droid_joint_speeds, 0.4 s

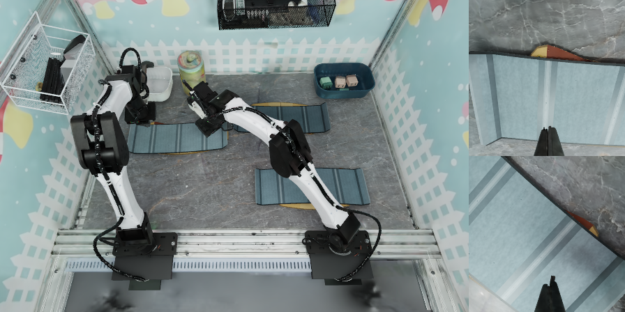R joints 46 146 135 -55 0 0, 412 117 64, 29 28 -91, 70 -71 1, 0. L joints 4 116 95 -61 -1 1, 420 340 86, 13 2 -99, 9 -100 -1, 0. Camera -169 4 902, 48 1 -88, -1 -100 -2

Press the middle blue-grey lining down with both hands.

[0.00, 0.02, -0.42, 0.44, 0.00, 0.00, 1.00, -0.01, 0.12, -0.27, 0.37, -0.01, 0.00, 1.00]
